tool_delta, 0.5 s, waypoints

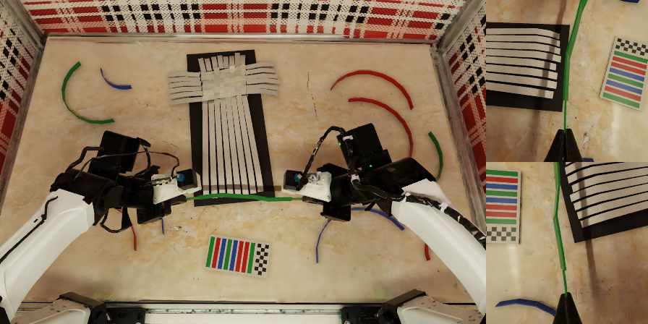R 144 750 243, -49 86 12, 12 -6 99, 1. L -126 755 243, 61 78 15, 17 5 -98, 1. Camera 859, 1 92 40, 100 -1 0

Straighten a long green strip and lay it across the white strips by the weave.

R462491504507487488499 L461506500492487511499
